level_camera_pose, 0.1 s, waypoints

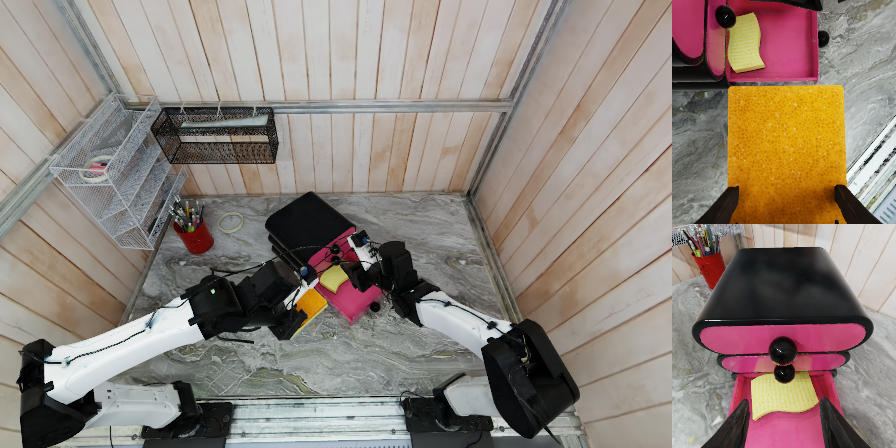R 35 713 464, -60 44 67, 75 2 66, 55. L -97 673 300, 37 86 35, 69 0 -72, 56. Camera 880, -1 77 64, 100 1 0
R509678366440544567575502566055 L476668325537586535569500428056

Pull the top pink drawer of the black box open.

R508677366438540567573500568054 L476668325537586535569500428051
